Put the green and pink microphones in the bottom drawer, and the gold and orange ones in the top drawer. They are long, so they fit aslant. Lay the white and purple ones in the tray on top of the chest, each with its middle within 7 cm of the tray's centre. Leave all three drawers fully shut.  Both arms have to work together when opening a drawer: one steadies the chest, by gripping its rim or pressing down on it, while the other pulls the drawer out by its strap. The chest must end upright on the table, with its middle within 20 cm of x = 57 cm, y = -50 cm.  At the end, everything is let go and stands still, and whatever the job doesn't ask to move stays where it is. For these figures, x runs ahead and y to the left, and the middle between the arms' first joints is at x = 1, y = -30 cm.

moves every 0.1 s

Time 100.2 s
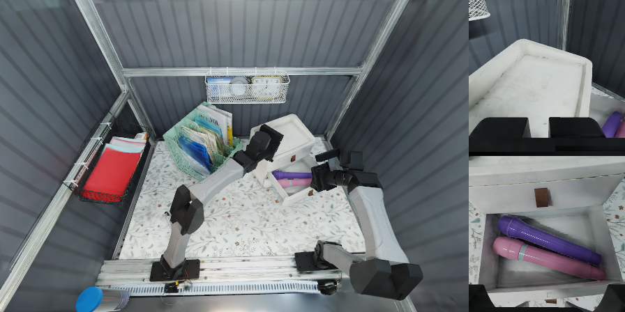C552 R582676348475576561593500538044 L545662386565535568572503430000

R492509511483540508500 L493538494492500507500
R494515511482546509500 L493538494492500507500
R496515511483548509500 L493537494492499506500
R497514512483550508500 L493537494492499506500
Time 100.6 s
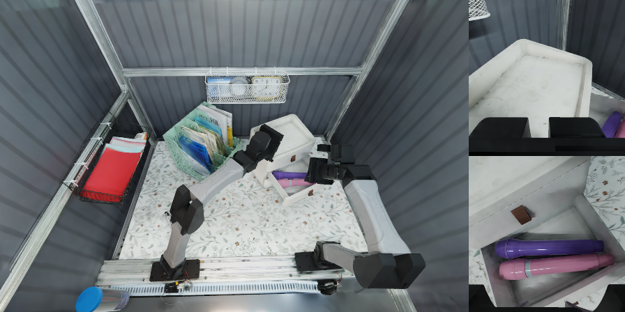C552 R577674352488580559599517498044 L545662386565535568572503430000

R497514512483550508500 L493538494492499507500
R497514514484550507500 L493539494492499507500
R497514514485550506500 L493538494492499507500
R496513516486550506500 L493539494492499507500
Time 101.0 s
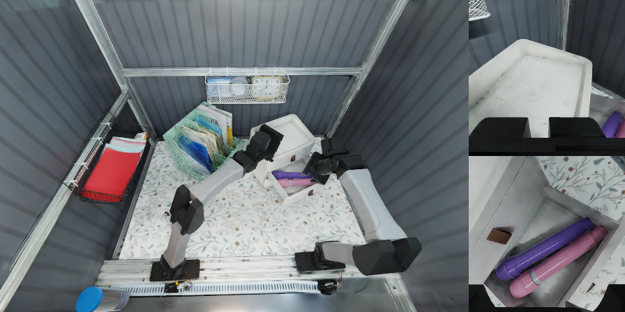C552 R574673355502587550584526452044 L545662386565535568572503430000

R496513517487550506500 L493538494492499507500
R495513518488549506500 L493538494492500507500
R493516518488549505500 L493538494492500507500
R492518518487548505500 L493538494492499507500
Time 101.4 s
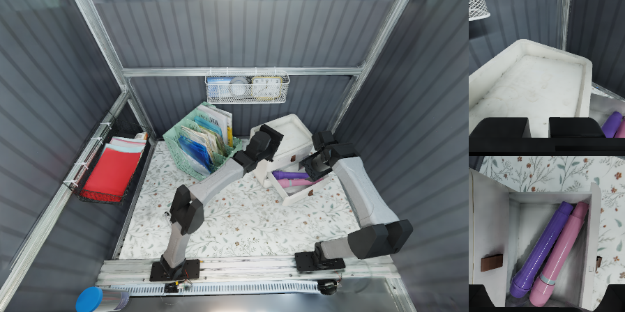C552 R571672358512593536548526416044 L545662386565535568572503430000

R493532517487541503500 L493538494492499507500
R495545516487534500500 L493537494492499506500
R499558509487522497500 L494537494492499506500
R502567503486512494500 L493538494492499507500
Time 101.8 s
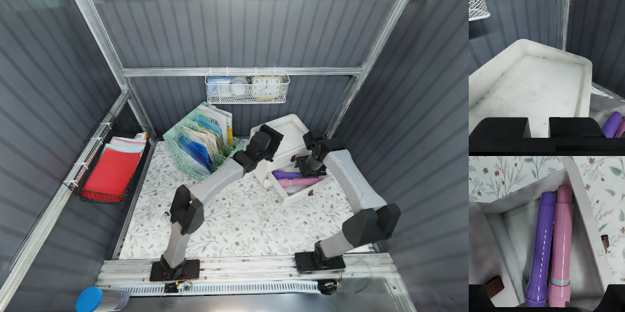C552 R569679364514595526516524404044 L545662386565535568572503430000

R505558496486505492500 L493539494492499507500
R505545493487501491500 L493538494492500507500
R505532493490499492500 L493538494492500507500
R505529494491498492500 L493538494492499507500
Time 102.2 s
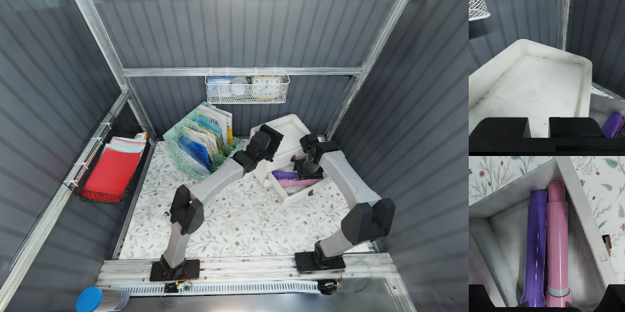C552 R569685364515596522511521403044 L545662386565535568572503430000

R505529493490497491500 L493538494492499507500
R505529492490497491500 L493538494492499507500
R504525493492497493500 L493537494492499506500
R504516495494498495500 L493537494492499506500
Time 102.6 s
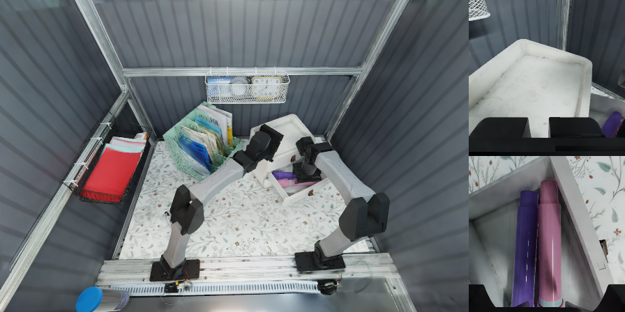C552 R570691362519597516513513402044 L545662386565535568572503430000

R503506498498499497500 L493538494492500507500
L493539494492499507500
L493538494492499507500
L493538494492499507500
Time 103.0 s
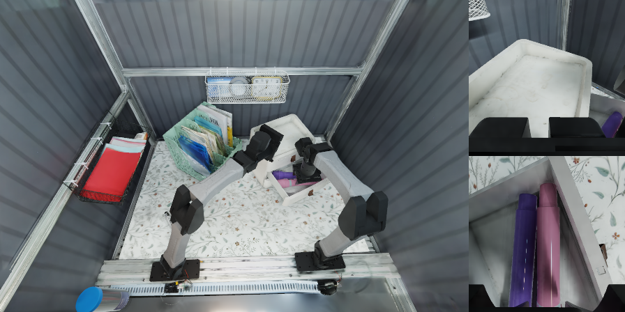C552 R571692362522596515514512402044 L545662386565535568572503430000

L493538494492499507500
R497507499498500500500 L493538494492499506500
R494514499496500500500 L493538494492500506500
R494521499494500500500 L493539494491500507500
R496524501494501500500 L493539494491499507500
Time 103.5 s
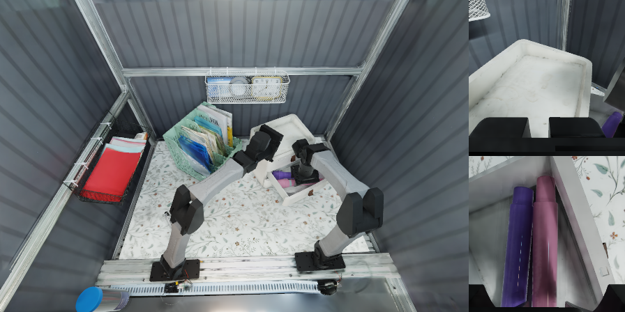C552 R569696361523597511516507402044 L545662386565534568572503430000

R497522504496501500500 L494537494492499506500
R497518505 L493537495492499506500
R498511504 L493537494492499507500
R498505502 L493538494492499507500
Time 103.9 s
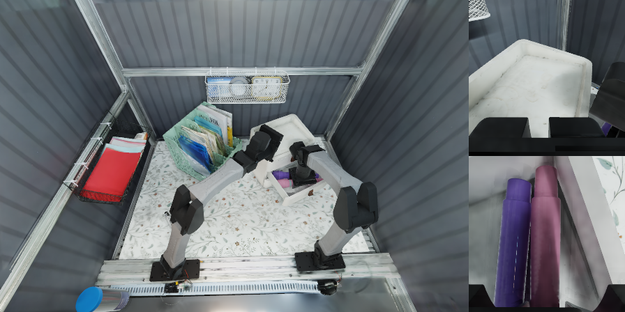C552 R569702362523597508516504401044 L545662386565534568572503430000

R498502502 L493537495492499506500
R498501502 L494537494492499506500
R499501502 L493538494492499507500
R499501502 L493538494492499507500
R499501501 L493538494492499507500
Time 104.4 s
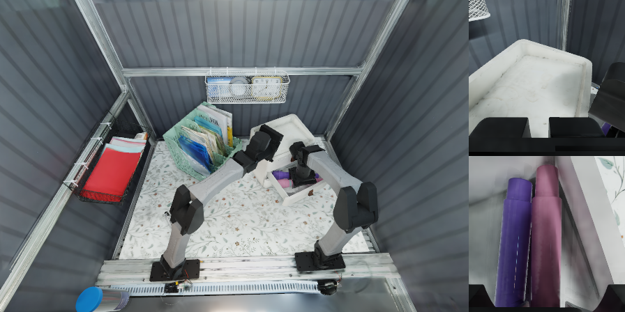C552 R569702362523597508516504401044 L545662386565534568572503430000

L493537494492500507500
L494537494492500507500
L494537494492499506500
L493537495492499506500
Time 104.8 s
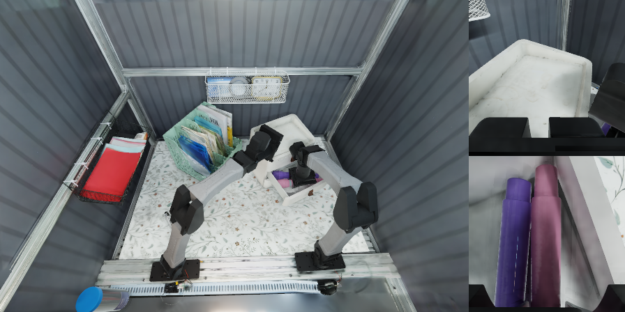C552 R569702362523597508515505401044 L545662386565534568572503430000

R499500501500501501460 L493537494492499507500
R499500501500500501460 L493538494492499507500
R499500499500500501468 L494537494492499506500
R500500499500500501468 L493537494492499506500
R500500499500500500468 L493538494492499507500
R499490503501500500490 L493538494491499507500
R497479506503499501490 L493538494492499507500
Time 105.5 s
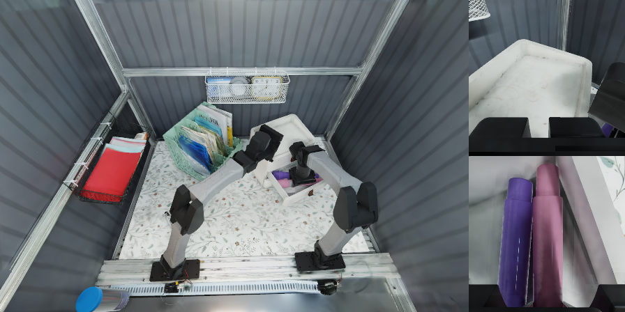C552 R569702363523597508515505401032 L545662386565534568572503430000

R496467509505499501490 L494537494492500506500
R495455512507499501490 L494537494492499506500
R495442513509499502490 L493538494492499507500
R495437512510499502490 L493538494492499507500
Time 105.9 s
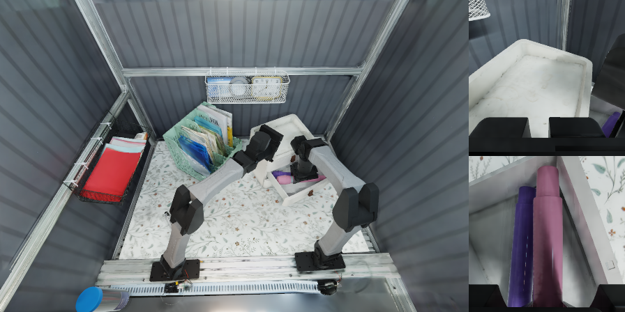C552 R568691363522597508515505401032 L544662386565535568572503430000

R502433509514495502490 L493538494492499507500
R510432506517491501490 L494538495492499507500
R533451497512478499490 L494537494492500506500
R553465490509467498490 L494537495492500506500
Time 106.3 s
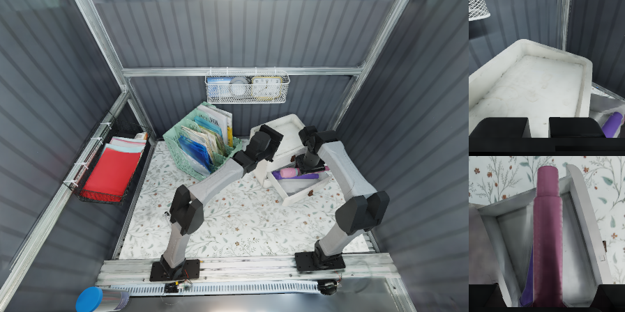C552 R573677365519596519524515404032 L544662386565535568572503430000

R567481489505458495490 L494538494492499507500
R567494483500450493490 L493538494492499507500
R563502485496446492490 L494537495492499506500
R561503490495444493490 L494537495492499506500
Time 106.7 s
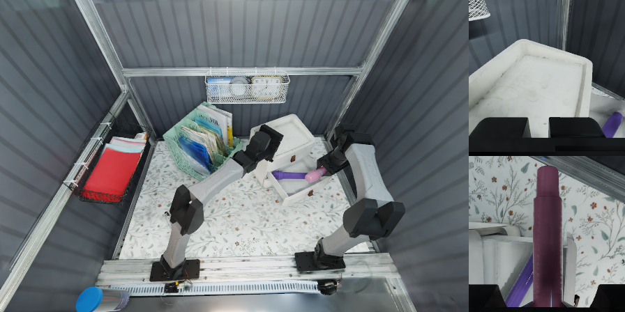C552 R596677362513596524558512419032 L544662386565535568572503430000

R561507500494443493490 L493538495492499507500
R563506507494443493490 L493538494492499507500
R563506511495444493490 L494537495492499506500
R563506515497444492490 L494537495492500506500
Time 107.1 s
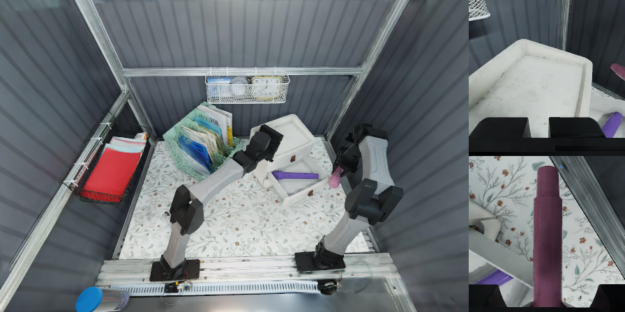C552 R615683363503598517590504456032 L544662386565535568572503430000

R553517524499447493490 L494538494492500507500
R543528531500451493490 L493538495492499507500
R523538537502460494490 L494537495492499506500
R510542542505467495490 L494537495492499506500
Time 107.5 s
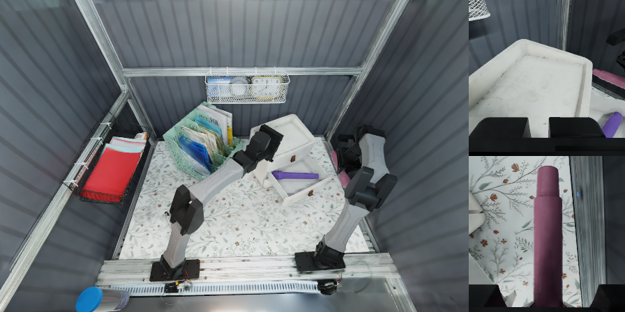C552 R627696373500599517600500497032 L544662386565535568572503430000

R497542539505475497490 L493538495492499507500
R488547532502479498490 L493538494492499507500
R490552519500486500490 L494537495492499506500
R495553507498491500490 L494537495492499506500
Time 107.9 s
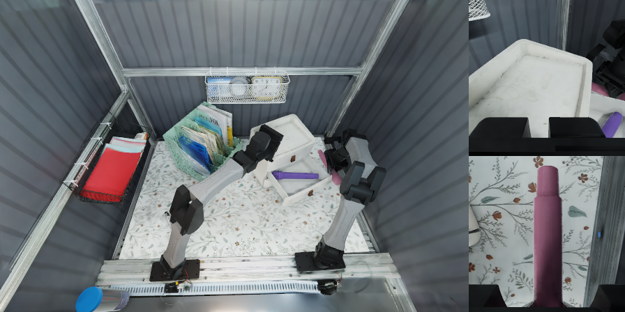C552 R624712384498598522599498516032 L544662386565535568572503430000

R499542499498495500490 L493538495492499507500
R501531498499497499490 L493538495492499507500
R501515499 L494537495492499506500
R501505500 L494537495492499506500
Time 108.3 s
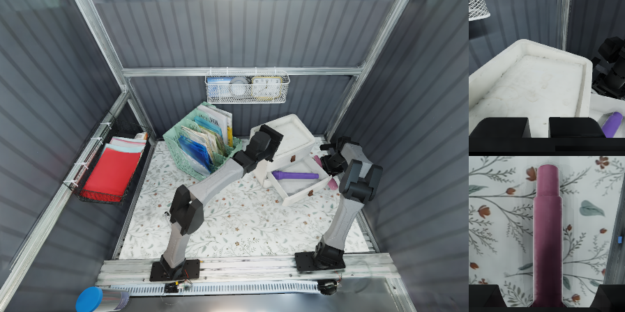C552 R624722383497598520598499518032 L544662386565535568572503430000

R501501501500498499527 L493538495492499507500
R501501500499498499527 L493538494492499507500
R501500500499498499525 L494537495492499506500
R501500501500498499505 L494537495492499506500
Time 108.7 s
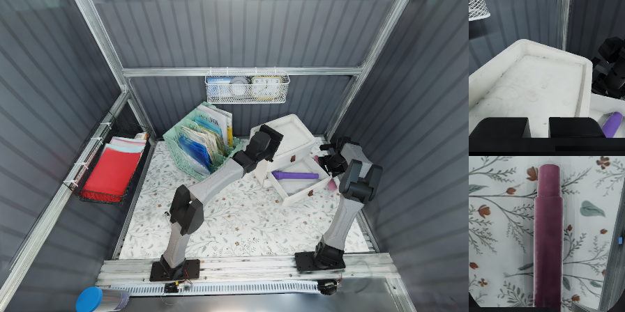C552 R624722383497598520598499519059 L544662386565535568572503430000

L494538495492499507500
L494538494492499507500
L494537495492499506500
L494537495492500506500
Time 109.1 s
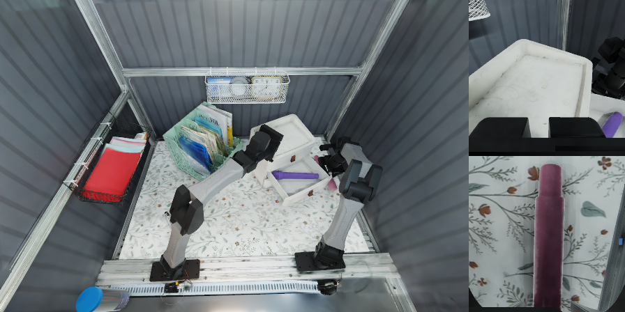C552 R624723383497598520598499520058 L544662386565535568572503430000

L494538494492500506500
L493538495492499507500
L493539494491499507500
L493538495492499507500
L494537495492499506500
L494537495492499506500
L494537495492499506500
L493538495492499507500
R501495503 L493538495492499507500
R502490505 L494537495492499506500
R503478507 L494537495492499506500
R503467509 L494538495492499507500
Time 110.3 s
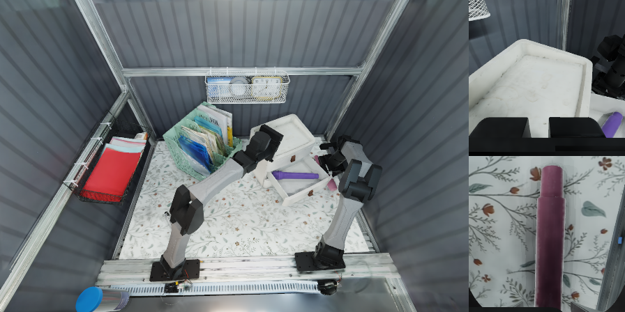C552 R624719383496598518598500520058 L544662386565535568572503430000

R497454509503509501490 L493538495492499507500
R491446508504517502490 L494537495492499506500
R482444506506529505500 L494537495492499506500
R476443504507538507500 L494537495492499507500
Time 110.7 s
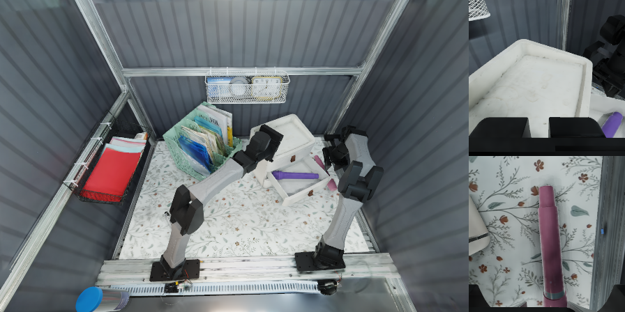C552 R621706384496598518600503504049 L544662386565535568572503430000

R471440501507545509500 L493538495492499507500
R469431501509549508500 L494537495492499506500
R462430500510551507500 L494537495492499506500
R455435495508551506500 L494537495492499506500
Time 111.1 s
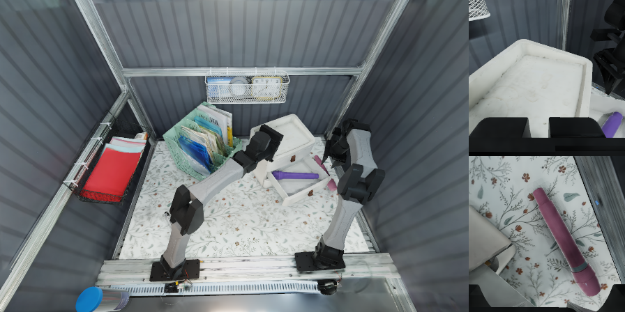C552 R611692384498598520592510461048 L544662386565535568572503430000

R449447489506552507500 L494537495492499507500
R448460485504553508500 L494538495492499507500
R450472480504553510500 L494537495492499506500
R454480481504554510500 L494537495492499506500
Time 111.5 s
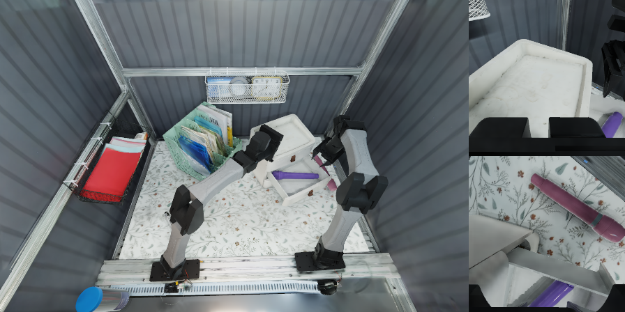C552 R594682379501597522564516425048 L544662386565535568572503430000

R455483480505554510500 L494537495492500506500
R456484481506554510500 L494538495492499507500
R466500485504546508500 L493538495492499507500
R478517489502538506500 L494537495492499506500
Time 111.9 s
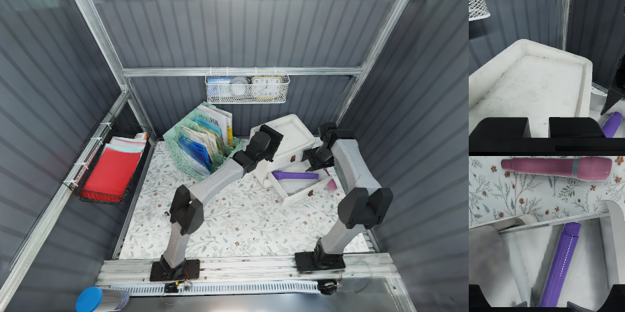C552 R579681374504597524524522406048 L544662386565535568572503430000

R493534494498527503500 L494537495492499506500
R500542494495517501500 L494537495492499506500
R504524496498510500500 L493538495492499507500
R503511496499506500500 L493538495492499507500
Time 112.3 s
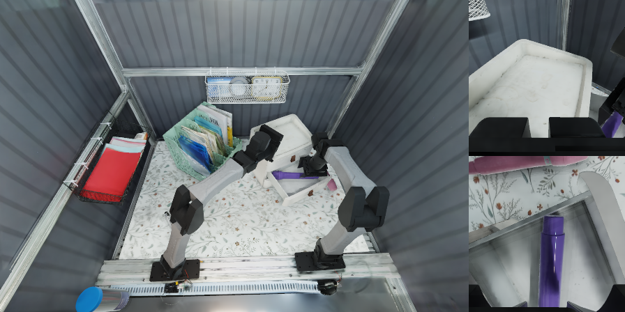C552 R578692372506598519509518402048 L544662386565535568572503430000

R503503498500504500500 L494538495492499506500
R502501498501503500500 L494537495492499506500
R502501497 L493538494492499507500
R502501497 L493538495492499507500
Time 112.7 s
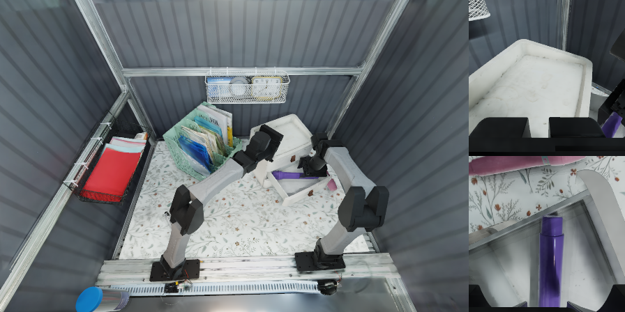C552 R578694372506598518507518402048 L544662386565535568572503430000

R502499497 L493538495492499507500
R502497499 L494538495492499506500
R502496499 L494537495492499506500
R501495499 L493538494492499507500
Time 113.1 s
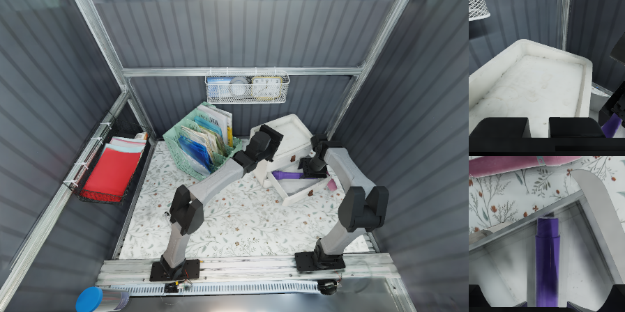C552 R578694372507598518506518402048 L544662386565535568572503430000

R501495500 L493538494492499507500
R501497500 L494538495492499507500
L494538494492500507500
L494537495492500506500
L494537495492499506500
R500507501498500500500 L494537495492499507500
R499514503 L494538495492499507500
